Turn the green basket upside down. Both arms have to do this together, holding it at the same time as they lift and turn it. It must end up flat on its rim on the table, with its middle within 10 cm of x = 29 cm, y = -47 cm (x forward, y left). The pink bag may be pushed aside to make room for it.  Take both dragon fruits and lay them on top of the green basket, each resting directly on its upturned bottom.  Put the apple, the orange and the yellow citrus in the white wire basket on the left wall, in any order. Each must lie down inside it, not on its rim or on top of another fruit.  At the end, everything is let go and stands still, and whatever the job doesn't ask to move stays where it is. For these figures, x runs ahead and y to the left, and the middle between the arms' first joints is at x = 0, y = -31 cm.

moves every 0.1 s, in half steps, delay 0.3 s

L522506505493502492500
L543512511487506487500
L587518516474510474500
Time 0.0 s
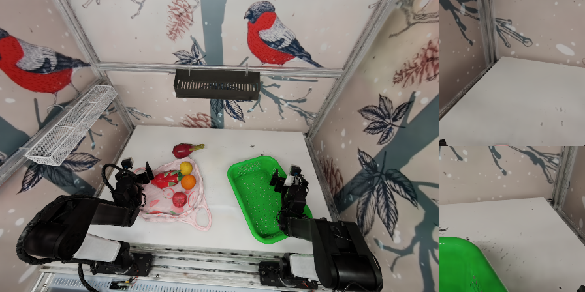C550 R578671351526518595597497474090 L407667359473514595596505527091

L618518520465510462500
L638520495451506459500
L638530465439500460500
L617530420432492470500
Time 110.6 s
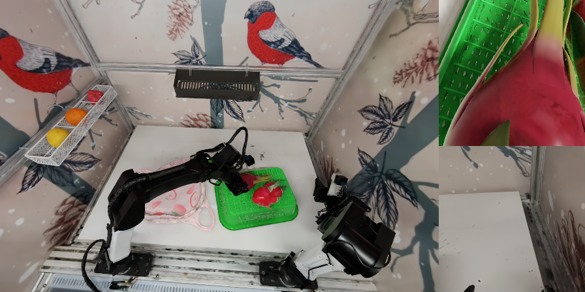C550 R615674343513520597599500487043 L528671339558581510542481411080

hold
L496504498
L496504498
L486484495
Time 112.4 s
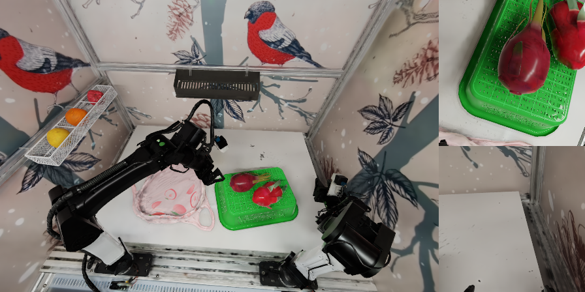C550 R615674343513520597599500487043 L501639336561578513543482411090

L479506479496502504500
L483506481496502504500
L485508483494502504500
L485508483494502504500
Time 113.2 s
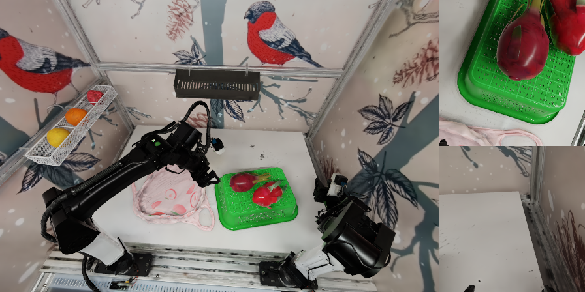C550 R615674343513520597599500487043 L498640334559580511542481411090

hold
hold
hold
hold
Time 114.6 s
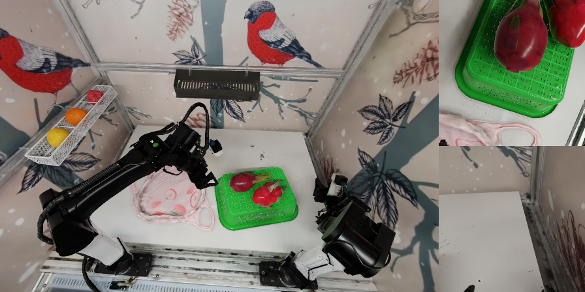C550 R615674343513520597599500487043 L496641333558581510542480411090

done
